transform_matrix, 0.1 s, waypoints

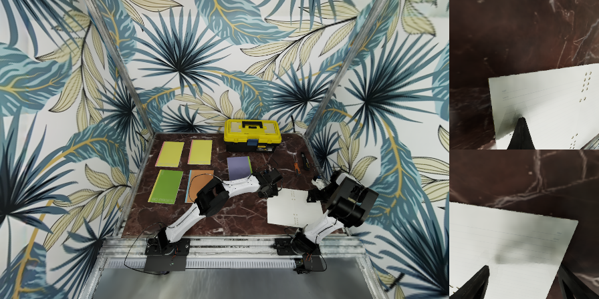R 215 -457 19, 0 14 -99, -2 -99 -14, 79. L 255 -226 15, 10 -47 -87, -12 -88 46, 0. Camera -137 46 906, 63 -1 -78, 0 -100 1
right matrix: 1.000 -0.024 0.005 0.215 -0.025 -0.989 0.145 -0.457 0.001 -0.145 -0.989 0.019; gripper: 0.079
left matrix: 0.988 -0.124 0.097 0.255 -0.064 -0.878 -0.475 -0.226 0.144 0.463 -0.875 0.015; gripper: 0.000

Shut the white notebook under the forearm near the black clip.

right matrix: 0.995 -0.026 0.096 0.208 -0.051 -0.964 0.259 -0.425 0.086 -0.263 -0.961 0.018; gripper: 0.080
left matrix: 0.990 -0.116 0.080 0.246 -0.071 -0.898 -0.435 -0.210 0.122 0.425 -0.897 -0.009
